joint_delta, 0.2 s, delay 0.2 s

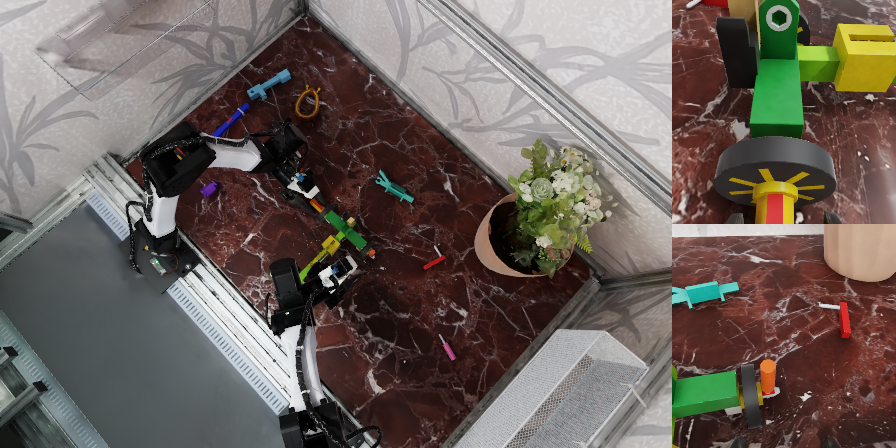R joints 60 89 47 -15 59 50, 285 -96 122, 88 -19 -44, -18 -98 6, 34. L joints -9 119 58 -6 65 62, 349 96 33, 2 -92 -39, -100 -4 4, 36. Camera 179 -152 1166, 15 15 -98, 71 -70 0

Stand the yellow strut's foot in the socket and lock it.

R332512543482325369501 L515492509468509532501
